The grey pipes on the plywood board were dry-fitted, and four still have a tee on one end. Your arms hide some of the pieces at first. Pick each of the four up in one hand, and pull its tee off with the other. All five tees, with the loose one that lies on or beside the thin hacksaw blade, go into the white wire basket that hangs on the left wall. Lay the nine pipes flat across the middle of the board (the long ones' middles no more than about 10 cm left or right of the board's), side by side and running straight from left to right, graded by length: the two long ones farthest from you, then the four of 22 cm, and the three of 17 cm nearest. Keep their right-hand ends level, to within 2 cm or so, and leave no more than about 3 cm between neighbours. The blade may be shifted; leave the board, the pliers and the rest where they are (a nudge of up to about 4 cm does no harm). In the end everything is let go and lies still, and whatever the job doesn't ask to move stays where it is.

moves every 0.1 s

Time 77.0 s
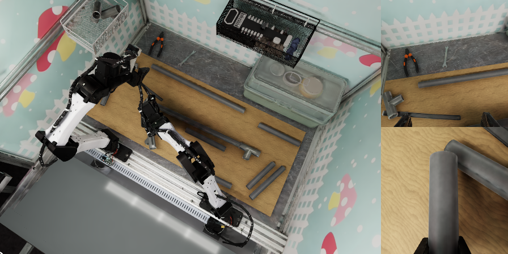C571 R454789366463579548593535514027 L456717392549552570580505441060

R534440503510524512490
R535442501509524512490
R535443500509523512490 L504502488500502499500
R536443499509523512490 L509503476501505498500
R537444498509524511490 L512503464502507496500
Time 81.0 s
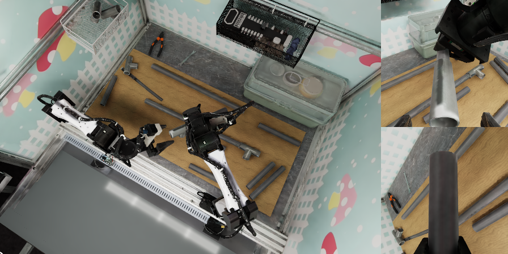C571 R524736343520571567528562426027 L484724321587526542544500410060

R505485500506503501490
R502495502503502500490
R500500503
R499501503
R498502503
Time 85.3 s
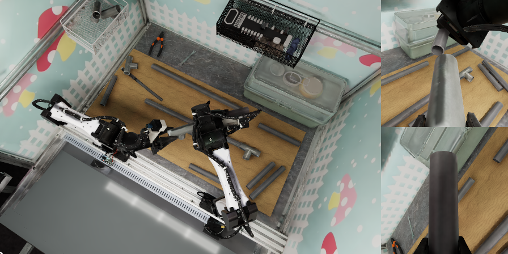C571 R543729343552557564521564426027 L489726322591526533536489408033

R516503489499494486490 L476494508495494496490
R504511488497484487490 L471491520496489494490
R497509489498478487490 L470488531496484493490
R492507493499475488490 L472488537497481492490
R488509495498474489490 L473489538497481492490
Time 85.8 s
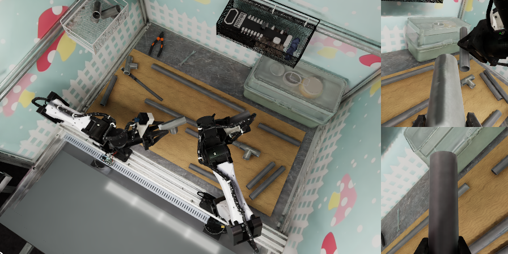C571 R545735338546552571543557430027 L480722328590519539543480412032

R486511496497473489490 L474490538498481493490
R485512497497472489490 L474488539497480492490
R485513496497472489490 L473487538497481492490
R485513495498472489490 L473488537497481492490
R484512495498471489490 L473488537497482491490
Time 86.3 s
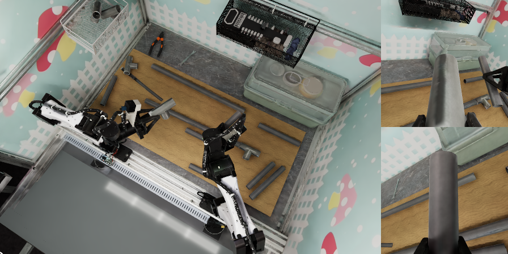C571 R541742335528552581570547446027 L472717341582512556556472422032

R483513494498471489490 L473487536496482491490
R482513495498471489490 L474486535496482490490
R481513494498470490490 L474486533496483490490
R482514494498470490490 L474484533495484489490
R481514493498470490490 L473484532495484489490
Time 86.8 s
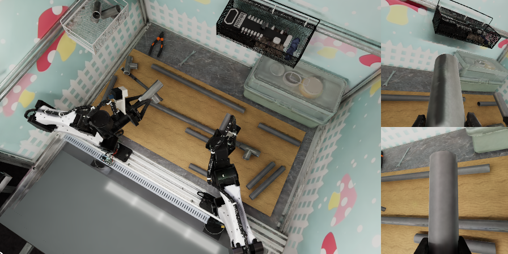C571 R537750332507555584588535469027 L463712354570505571567462437032

R480514493498469490490 L474484531494485489490
R479515492498469490490 L475482529494486488490
R479515491498469490490 L474479529494486486490
R479515490499469490490 L474476527494488485490
R479515490499469490490 L474474526494489484490
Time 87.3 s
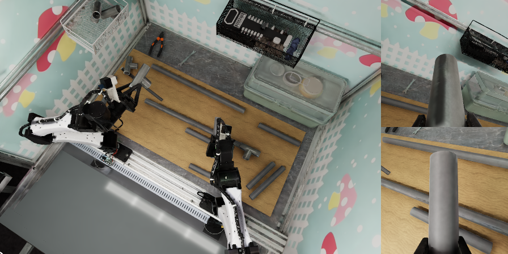C571 R532757329487559579597523498027 L454708367553503585575451455032

R480516489498469491490 L475473525494490484490
R479517488498469491490 L477475523494490485490
R480520486496469491490 L480479523494491486490
R480524484495469491490 L482482523494492488490
R480524484495469491490 L483484524493492488490
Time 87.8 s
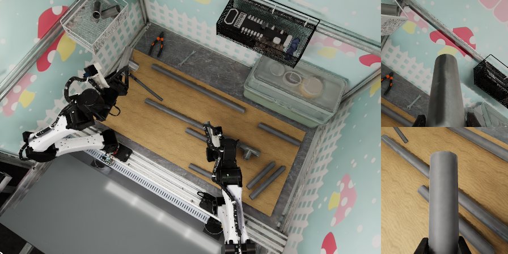C571 R528762327471564572596513526027 L444701378537500593572437471032

R480524483495469491490 L483483522493492487490
R480524482495469491490 L484482522493493486490
R482523482495469491490 L483483522493492486490
R482521482495469492490 L482483523493492486490
R483520482495470492490 L482483523493492486490
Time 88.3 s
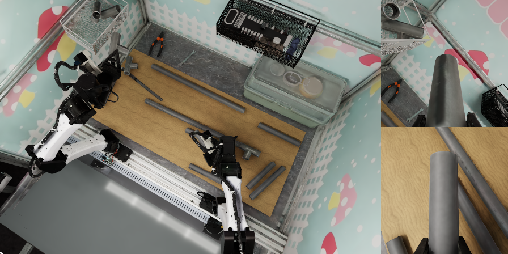C571 R523771323459573554582504557027 L436695389520503598567426489032

R483516483496470493490 L481484523493491485490
R483514484497471494490 L482485521493491486490
R483512486498473495490 L484487518494492487490
R484510486498477496490 L486488513495494488490
R487510489498482498490 L487490509496495490490
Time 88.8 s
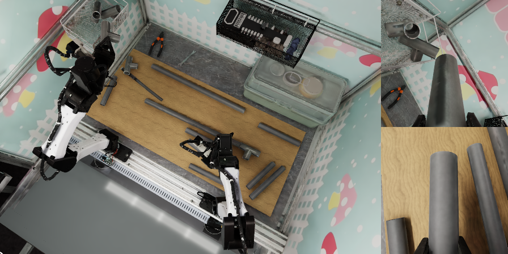C571 R519781318454581536561500579027 L428691401506511599556418506032

R489508491499487500490 L490490506496496491490
R491508493499490501490 L492491504497496492490
R491507493499492502490 L492491502498496493490
R492510492498493502490 L491491501499496494490
R492511491497494503490 L491490501499496495490
